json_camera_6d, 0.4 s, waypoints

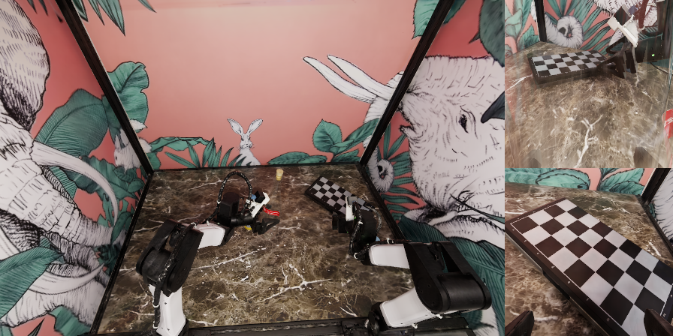R 385 190 892, 12 -31 94, 99 -7 -15, 92. L 74 175 823, 93 -4 36, 31 59 -74, 73. Camera 850, 0 -70 -72
{"right": {"position": [0.385, 0.190, 0.892], "rotation": [-0.117, -0.947, -0.298, 0.986, -0.074, -0.152], "gripper": 0.092}, "left": {"position": [0.074, 0.175, 0.823], "rotation": [0.179, -0.806, -0.565, 0.313, 0.591, -0.744], "gripper": 0.073}}

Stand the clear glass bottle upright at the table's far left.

{"right": {"position": [0.364, 0.170, 0.901], "rotation": [-0.578, -0.762, -0.291, 0.816, -0.532, -0.227], "gripper": 0.063}, "left": {"position": [-0.030, 0.153, 0.783], "rotation": [0.117, -0.760, -0.639, 0.499, 0.602, -0.624], "gripper": 0.032}}
